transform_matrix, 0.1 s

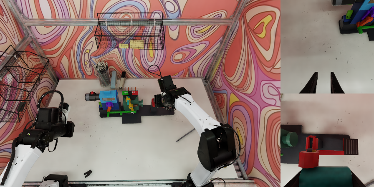R 401 -187 168, 52 4 -86, 5 -100 -2, 66. L 253 285 181, 61 -4 -79, -8 -100 -1, 22. Camera -129 -56 880, 64 0 -77, -1 -100 0
right matrix: 0.855 0.051 0.516 0.401 0.033 -0.999 0.043 -0.187 0.517 -0.019 -0.856 0.168; gripper: 0.066
left matrix: 0.788 -0.078 0.611 0.253 -0.066 -0.997 -0.041 0.285 0.612 -0.008 -0.791 0.181; gripper: 0.022

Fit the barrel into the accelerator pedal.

right matrix: 0.853 0.047 0.519 0.402 0.030 -0.999 0.042 -0.186 0.520 -0.020 -0.854 0.168; gripper: 0.054
left matrix: 0.788 -0.078 0.610 0.253 -0.068 -0.997 -0.041 0.285 0.612 -0.009 -0.791 0.181
